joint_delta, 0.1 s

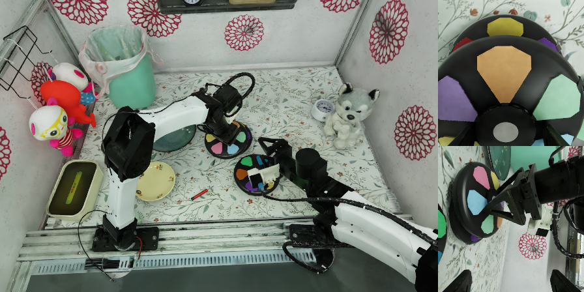R joints 37 39 10 11 -1 -89, 228 -128 153, 76 59 -27, 21 16 96, 71. L joints -44 116 91 -46 -1 -8, 334 -12 80, 25 -21 -95, -60 -80 2, 64. Camera -198 -1 832, 55 1 -84, -1 -100 -2

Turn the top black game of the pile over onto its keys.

R500500500500500500499 L500502498499499500501
